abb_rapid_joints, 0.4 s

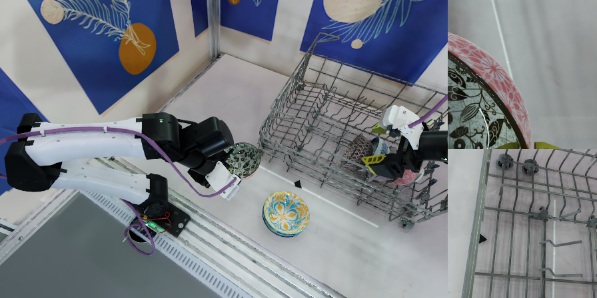R joints 12 95 95 -68 -44 -79, 332 -118 260, 12 74 -66, 97 7 25, 75. L joints -48 46 40 -55 -6 61, 151 165 133, 40 -29 -87, -86 21 -47, 4. Camera -119 -10 707, 48 31 -82, 54 -84 -1
T_ROB_R: MoveAbsJ [12.1,95.1,95.3,-68.2,-44.0,-79.0], vmax, fine, tool0;
T_ROB_R: g_MoveTo 74.8;
T_ROB_L: MoveAbsJ [-48.1,45.8,40.2,-54.7,-5.9,61.3], vmax, fine, tool0;
T_ROB_L: g_MoveTo 4.5;

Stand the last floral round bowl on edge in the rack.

T_ROB_R: MoveAbsJ [10.2,84.5,79.5,-62.7,-68.3,-81.9], vmax, fine, tool0;
T_ROB_L: MoveAbsJ [-43.7,36.9,36.8,-39.3,6.2,68.9], vmax, fine, tool0;
T_ROB_L: g_MoveTo 0.0;
